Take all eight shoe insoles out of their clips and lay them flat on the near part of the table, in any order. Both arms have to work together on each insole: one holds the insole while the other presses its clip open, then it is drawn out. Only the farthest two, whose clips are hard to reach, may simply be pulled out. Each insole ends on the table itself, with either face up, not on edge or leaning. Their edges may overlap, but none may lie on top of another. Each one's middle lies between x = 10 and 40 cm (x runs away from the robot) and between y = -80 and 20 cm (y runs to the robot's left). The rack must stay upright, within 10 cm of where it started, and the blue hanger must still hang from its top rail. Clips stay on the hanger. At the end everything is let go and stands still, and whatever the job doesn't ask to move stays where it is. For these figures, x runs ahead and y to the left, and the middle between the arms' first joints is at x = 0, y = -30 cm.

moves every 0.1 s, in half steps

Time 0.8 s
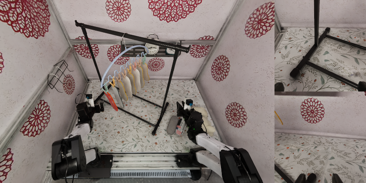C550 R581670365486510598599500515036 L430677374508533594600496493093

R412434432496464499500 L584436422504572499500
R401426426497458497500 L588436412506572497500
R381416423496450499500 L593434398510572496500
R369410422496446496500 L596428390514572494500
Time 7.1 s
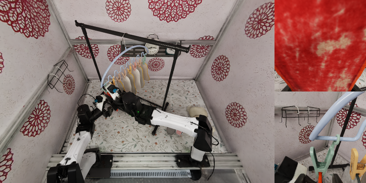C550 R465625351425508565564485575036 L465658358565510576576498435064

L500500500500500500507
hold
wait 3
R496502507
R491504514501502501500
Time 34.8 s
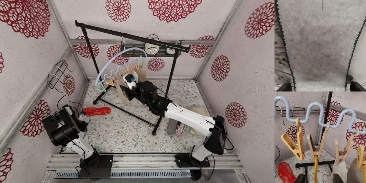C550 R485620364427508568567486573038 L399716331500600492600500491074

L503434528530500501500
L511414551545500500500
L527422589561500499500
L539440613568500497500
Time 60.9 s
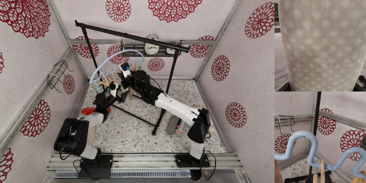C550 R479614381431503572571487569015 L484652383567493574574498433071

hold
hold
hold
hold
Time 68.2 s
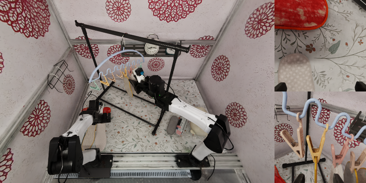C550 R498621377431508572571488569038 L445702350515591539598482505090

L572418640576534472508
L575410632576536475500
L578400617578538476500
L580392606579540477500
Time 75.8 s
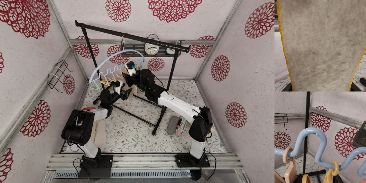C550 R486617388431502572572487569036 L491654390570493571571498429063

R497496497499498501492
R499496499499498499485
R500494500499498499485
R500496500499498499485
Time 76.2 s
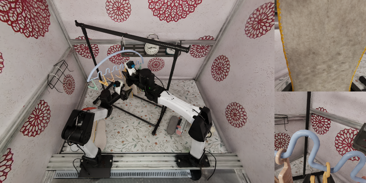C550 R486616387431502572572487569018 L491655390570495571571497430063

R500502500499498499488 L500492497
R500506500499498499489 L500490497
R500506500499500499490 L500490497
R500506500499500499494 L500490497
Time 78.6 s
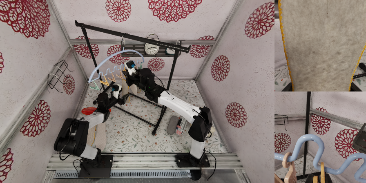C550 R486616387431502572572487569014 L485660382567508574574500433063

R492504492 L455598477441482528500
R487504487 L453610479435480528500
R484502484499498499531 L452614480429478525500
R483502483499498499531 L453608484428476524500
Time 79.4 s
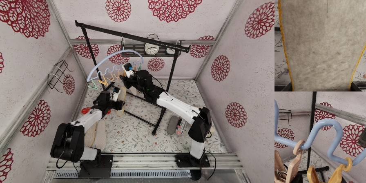C550 R483619384430507571570487570044 L474685376545562564587484454063

R528492475503502503500 L448604442418470523500
R544498459501502501500 L446594432419470524500
R571490463501502504493 L445580422422470527500
R588470475507504510493 L444572412422470530500
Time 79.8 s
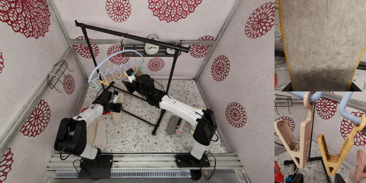C550 R488628380431516571569487571040 L468695369530584544594481471063

R589464496510504513500 L441560401422472532500
R588468517511504514500 L439550394421474534500
R565466520513502516500 L438536387421476537500
R544464510514498514500 L437526380421476539500
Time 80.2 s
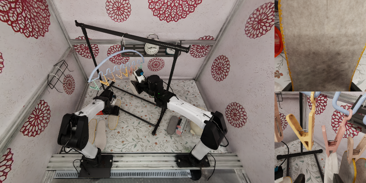C550 R501631384434517573572487568038 L461701358514597518598488486063

R521454496514496514500 L446546398435480534500
R513442487516494516500 L453570416448484530500
R510438487516496516500 L469582443465490521500
R511440489516498516500 L480584463477492514500
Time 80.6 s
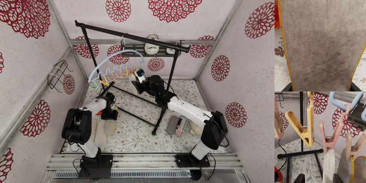C550 R501632384433517572571488569038 L456708350503600500600497493063

R514444492516500513500 L489564480487494510500
R514446492513500513500 L493546493493496507500
R513450493513500513500 L494528494493496504500
R507462496510500510500 L493520487490496504500
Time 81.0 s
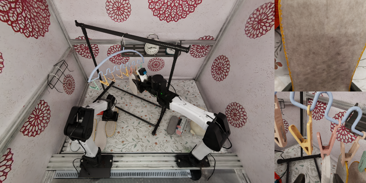C550 R503626383432510573572488569038 L456714350502600502600498494063

R501484499506500506500 L493518479487496504500
L492516475486496506500
R497510503 L492516472484496507500
R497512503 L492516472483496506500
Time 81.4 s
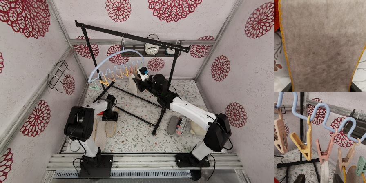C550 R503624382432506573572488568038 L455715350502600501600498495063

R497510503 L493514476486498506500
R497510503 L493508479489498503500
R497510503 L496502487494500503500
R497510503 L497500492
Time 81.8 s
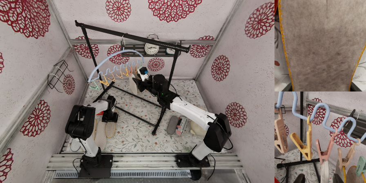C550 R503624382432506573572488568038 L455716348500600496600500496063

R497510503 L499500496
R499508501
R499508501
R499508501
R499508501
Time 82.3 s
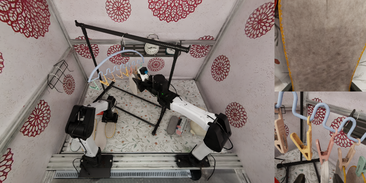C550 R503624382432506573572488568038 L455716348500600496600500496063

R499508501 L500500500500500500514
R499508501 L501498501500500500511
R499506501 L501498501500500500506
R499504501
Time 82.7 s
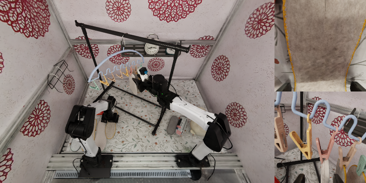C550 R503625383432507573572488568038 L455716347500600495600500495074

hold
hold
L500482503506500500500
L500466503510500499500
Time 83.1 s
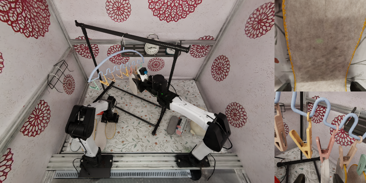C550 R503625383432508573572488569038 L455716347499600495600500496074

L511440523525500492500
L521418544540502486500
L538430572551504477500
L554454593555508468500
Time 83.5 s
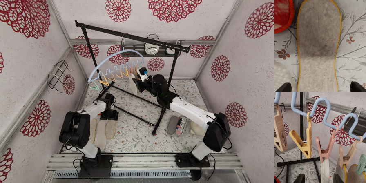C550 R503625383432508573572488569038 L456707351503600509600498495074

L563468609559512463500
L569466615562516460500
L572448620568520460520
L572432623571522461520
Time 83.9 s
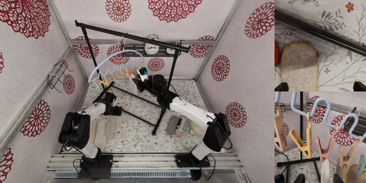C550 R503625383432508573572488569038 L465705365520592534598483488088

L571418616572526462512
L568408610574528463500
L566398598576530466500
L564390589578530468500
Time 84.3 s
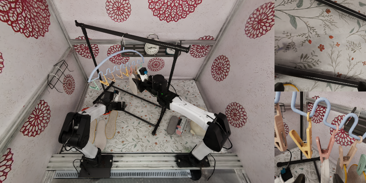C550 R503625383432508573572488569038 L473697378538575554592473473093

L561380578579530469500
L558370569582532472500
L554362557583532473500
L549356544583534476500
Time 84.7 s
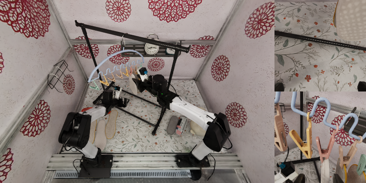C550 R503625383432508573572488569038 L480686386553552567585473454093

L544352530586534479500
L540350517586534482500
L533358504583530485500
L527366496578528487500
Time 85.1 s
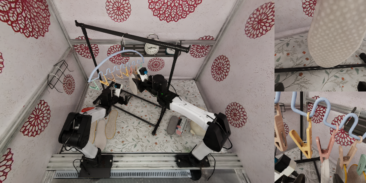C550 R503625383432508573572488569038 L486671388566525571575482437093

L518386493566522490500
L513406490555518493500
L506430492541512496500
L500450494531508497500
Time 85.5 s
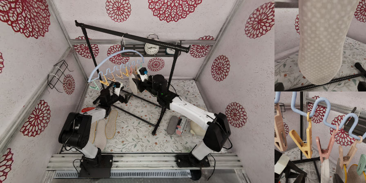C550 R503625383432508573572488569038 L489662388571510570570490429093

L499460496525506500500
L497466497521504501500
L494470497520504500500
L494472497520504500500
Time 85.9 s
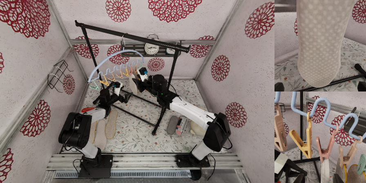C550 R503625383432508573572488569038 L489661388572508569569493428093

L497474497517502500500
L500480497511502500500
L501486499508502500500
L501490499
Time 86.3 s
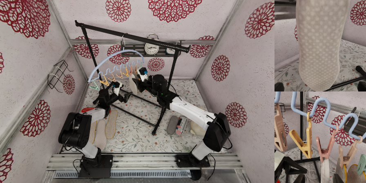C550 R503625383432508573572488569038 L488658387573504568568498427093

L500494500
hold
hold
hold
R499498513500498500500 L506500508500498497500
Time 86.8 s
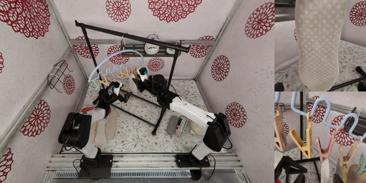C550 R503625383432508573572488569038 L489658387573503568568498427093

R497498525500496500500 L514498517501498496500
R489498537 L532496535506496492500
R484502544500496500500 L547492552509494489500
R483506531 L554484557510494487500
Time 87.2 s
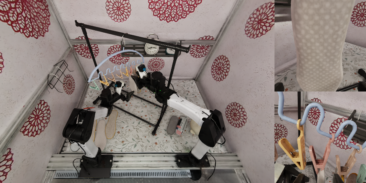C550 R500624389431506572571488569038 L493660392573501568568498427093

R487508518 L547478552511494486500
R496506507 L530476541510494487500
L520480531507494490500
L513484518504496493500
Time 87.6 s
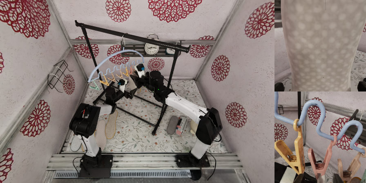C550 R499624390430506571571488570038 L497658397572495569569499428093

L510486513503496494500
R503502503 L507490510500498494495
R503502503 L508494508499498496495
L508494508499498496494
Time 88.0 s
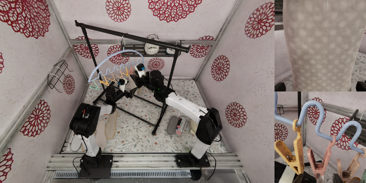C550 R499624390430507571570488570038 L498657397571494570570499428089

L508496508499498496494
L507498507499498496494
L503500506499500499494
L500500503499500499494
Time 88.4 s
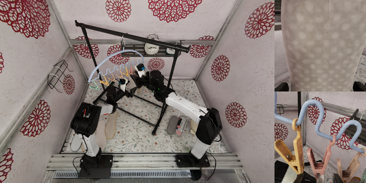C550 R499625390430507571570488570038 L499657398571493570570498429080

L500498500500500500494
L500500500500500500494
L500502500500500500494
L500502500500500500494
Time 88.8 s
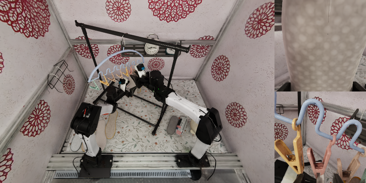C550 R499625390430507571570488570038 L499657398571493570570498429072

L500500500500500500494
L500500500500500500494
L500500500500500500494
L500500500500500500495
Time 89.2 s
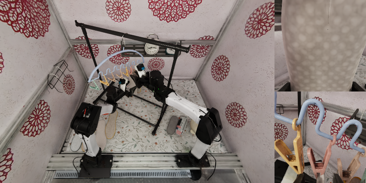C550 R499625390430507571570488570038 L499657398571493570570498429070

L500500500500500500495
L500502500500500500507
hold
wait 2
R494502506
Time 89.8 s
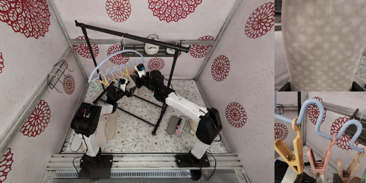C550 R499625390430507571570488570038 L499657398571493570570498429070

R490504510
R482504518
R476504524500498500500
R475496523501498501500
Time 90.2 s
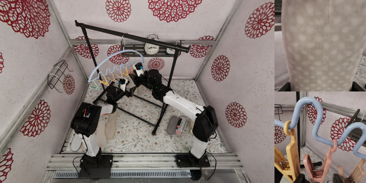C550 R496625394430507571570488570038 L499657398571492570570498429070

R476492518503498503500
R483486508
R487480501504498504500
R493478496
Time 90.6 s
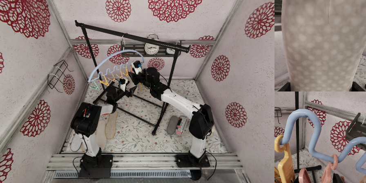C550 R494623396430505571570488570038 L499657398571492570570498429070

R493482493
R494488494
R494494494
R494498494
